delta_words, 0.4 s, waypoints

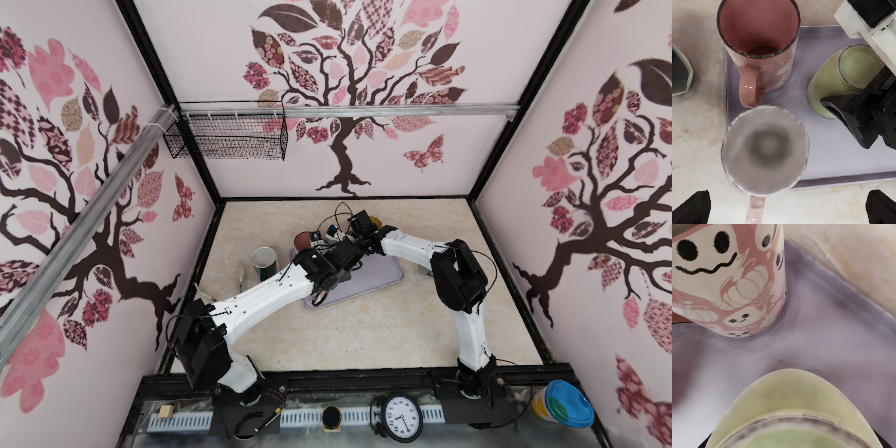R 22 819 546, -52 81 27, 48 1 88, 78. L -38 701 410, -10 81 58, 97 -6 25, 93. Camera 877, 0 76 64, 100 0 0

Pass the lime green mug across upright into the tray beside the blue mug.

R up 80 tipnear 14 cw 12 tipleft 11 close 19 L right 20 up 20 near 5 tipaway 18 ccw 5 tipright 25 open 1
